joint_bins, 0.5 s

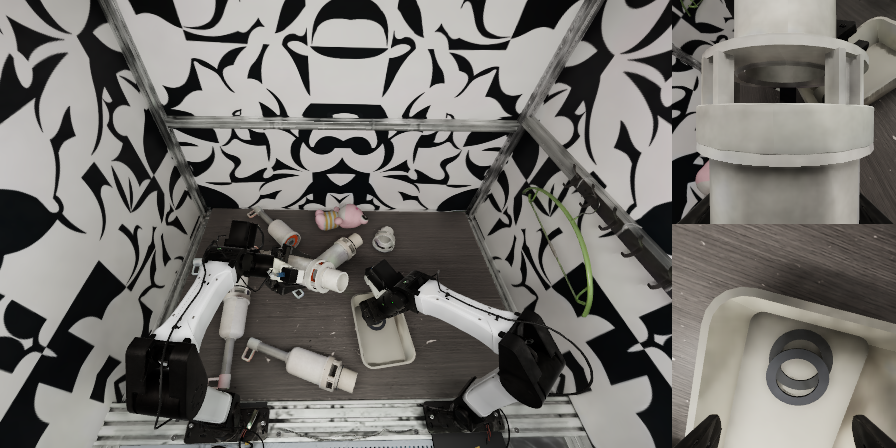R joints 39 91 63 -47 1 18, 261 -101 84, 21 14 -97, 36 -93 -5, 80. L joints -8 87 72 -46 59 101, 312 116 235, 12 -88 -45, -77 20 -60, 72. Camera -91 66 900, 65 -5 -76, -3 -100 4

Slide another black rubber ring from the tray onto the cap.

129 138 127 132 132 138 234 128 128 128 128 128 128 167
